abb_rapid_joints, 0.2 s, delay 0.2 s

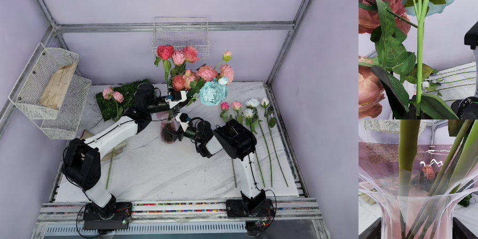R joints 33 124 47 80 -32 2, 370 42 129, 43 90 4, 90 -43 -1, 78. L joints -33 94 72 21 46 29, 335 -60 349, 18 -98 -2, -88 -15 -46, 3. Camera -194 -6 994, 56 0 -83, -2 -100 -1
T_ROB_R: MoveAbsJ [32.6,123.6,46.8,80.3,-32.1,2.1], vmax, fine, tool0;
T_ROB_R: g_MoveTo 78.2;
T_ROB_L: MoveAbsJ [-32.9,93.8,71.9,20.5,46.4,28.7], vmax, fine, tool0;
T_ROB_L: g_MoveTo 3.0;

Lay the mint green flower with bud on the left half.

T_ROB_R: MoveAbsJ [32.6,123.6,46.8,80.3,-32.1,2.2], vmax, fine, tool0;
T_ROB_R: g_MoveTo 70.0;
T_ROB_L: MoveAbsJ [-34.3,92.1,78.2,14.3,45.5,27.6], vmax, fine, tool0;
T_ROB_L: g_MoveTo 0.0;
